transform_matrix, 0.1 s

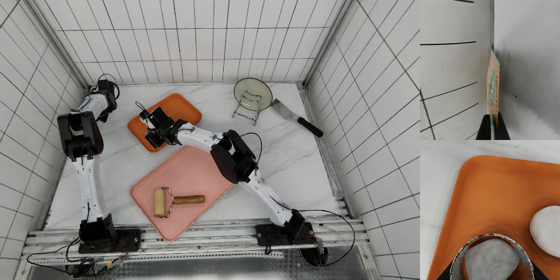R 421 185 33, 42 51 -75, 77 -64 0, 67. L 524 504 38, 11 80 -59, 0 -59 -81, 3. Camera -103 -25 847, 52 -3 -86, -4 -100 1
right matrix: 0.480 0.768 0.424 0.421 0.577 -0.640 0.506 0.185 0.660 0.001 -0.751 0.033; gripper: 0.067
left matrix: 0.994 -0.005 0.109 0.524 -0.091 -0.590 0.803 0.504 0.060 -0.808 -0.586 0.038; gripper: 0.003

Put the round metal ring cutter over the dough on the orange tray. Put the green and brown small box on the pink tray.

right matrix: 0.490 0.763 0.422 0.420 0.579 -0.647 0.496 0.182 0.651 0.002 -0.759 0.023; gripper: 0.055
left gripper: 0.000
